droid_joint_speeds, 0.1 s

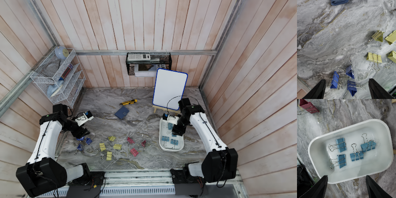R joints 8 78 68 -72 -12 -59, 241 -237 154, 9 23 -97, 92 -38 -1, 70. L joints 19 72 63 -69 20 66, 247 330 161, 29 -26 -92, -74 -67 -5, 69. Camera -115 -60 895, 63 -1 -78, -2 -100 0

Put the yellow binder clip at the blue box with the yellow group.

[0.00, 0.00, 0.00, 0.00, 0.00, 0.00, 0.26, 0.00, -0.01, 0.00, 0.00, -0.01, -0.01, 0.26]
